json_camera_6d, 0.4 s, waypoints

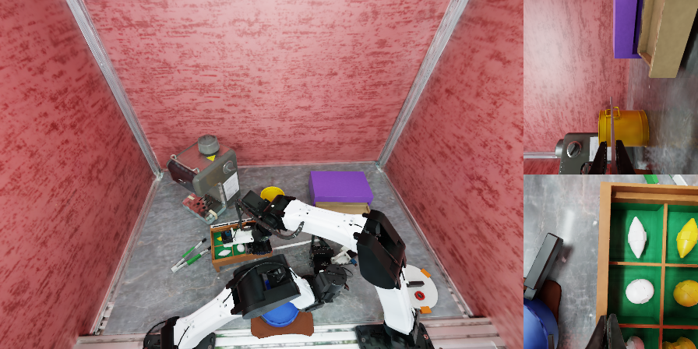R -43 250 736, -40 69 60, -27 -71 65, 0. L 190 218 786, -5 -71 71, 2 71 71, 6. Camera 803, -2 -70 -71
{"right": {"position": [-0.043, 0.250, 0.736], "rotation": [-0.878, -0.094, -0.470, -0.269, -0.714, 0.646], "gripper": 0.000}, "left": {"position": [0.190, 0.218, 0.786], "rotation": [0.998, -0.049, 0.026, 0.016, 0.705, 0.709], "gripper": 0.006}}

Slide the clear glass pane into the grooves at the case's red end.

{"right": {"position": [-0.029, 0.258, 0.739], "rotation": [-0.904, -0.069, -0.422, -0.262, -0.691, 0.674], "gripper": 0.000}, "left": {"position": [0.187, 0.220, 0.788], "rotation": [0.999, -0.049, 0.024, 0.018, 0.705, 0.709], "gripper": 0.000}}
